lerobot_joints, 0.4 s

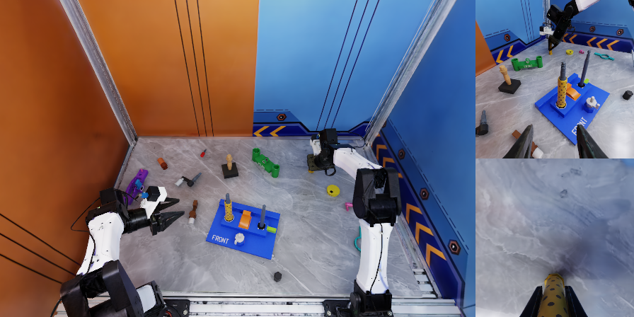R joints 3 130 101 -31 -2 -3, 547 -268 45, 49 6 -87, 12 -99 0, 21. L joints 26 71 46 -56 75 80, 247 243 204, 46 -85 -25, -88 -47 -1, 46. Camera -135 49 872, 66 1 -75, 1 -100 -1
{"right_j1.pos": 3.5, "right_j2.pos": 130.4, "right_j3.pos": 100.7, "right_j4.pos": -31.3, "right_j5.pos": -2.4, "right_j6.pos": -3.2, "right_grip.pos": 23, "left_j1.pos": 26.0, "left_j2.pos": 70.8, "left_j3.pos": 45.8, "left_j4.pos": -55.6, "left_j5.pos": 75.2, "left_j6.pos": 80.1, "left_grip.pos": 51}

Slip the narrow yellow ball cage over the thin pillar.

{"right_j1.pos": 7.2, "right_j2.pos": 125.0, "right_j3.pos": 108.0, "right_j4.pos": -46.0, "right_j5.pos": -4.5, "right_j6.pos": -7.3, "right_grip.pos": 0, "left_j1.pos": 26.0, "left_j2.pos": 70.8, "left_j3.pos": 45.8, "left_j4.pos": -55.6, "left_j5.pos": 75.2, "left_j6.pos": 80.1, "left_grip.pos": 51}
